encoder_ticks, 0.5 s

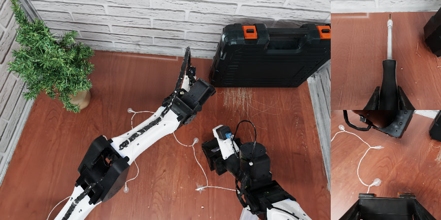R joints 22 85 33 14 -11 -8, 349 -135 79, 65 46 -60, 57 -82 -1, 70. L joints -39 148 128 -31 -25 -30, 543 -38 48, 70 -2 -71, -1 -100 2, 26. Camera 150 3 757, 41 5 -91, 11 -99 0
2294,3017,2429,2208,1917,1956,70,1609,3736,3504,1695,1763,1708,26

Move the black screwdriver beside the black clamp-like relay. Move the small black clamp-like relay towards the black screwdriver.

2294,3017,2429,2208,1917,1956,66,1602,3764,3486,1722,1748,1710,44
